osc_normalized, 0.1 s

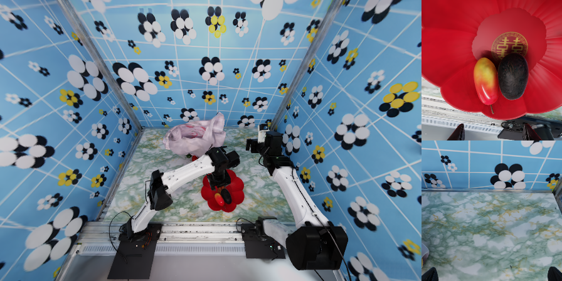R 396 -304 254, 86 1 -50, 1 -100 0, 92. L 183 -97 136, -17 -9 -98, 33 -94 3, 51. Camera -47 -53 799, 64 0 -77, 0 -100 0

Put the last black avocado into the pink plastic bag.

[0.000, 0.000, 0.000, 0.000, 0.000, 0.000, -1.00, -0.002, -0.013, -0.009, 0.002, -0.010, 0.007, -0.10]
